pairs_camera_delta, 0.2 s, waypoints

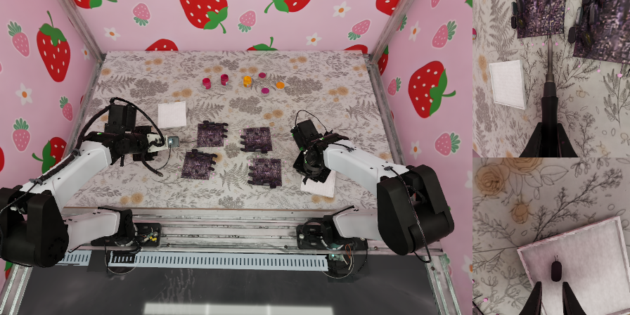R 240 45 881, 18 24 95, 84 46 -28, 22. L -252 -47 875, 28 -6 96, 5 100 5, 15. Camera 832, -2 -46 -89

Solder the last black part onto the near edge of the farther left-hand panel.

R: position x=+7 y=-11 z=-6 rotation rx=+3.3 ry=+2.2 rz=+1.5 grip=-1 | L: position x=+0 y=+0 z=+1 rotation rx=-0.5 ry=+0.1 rz=+0.0 grip=-15
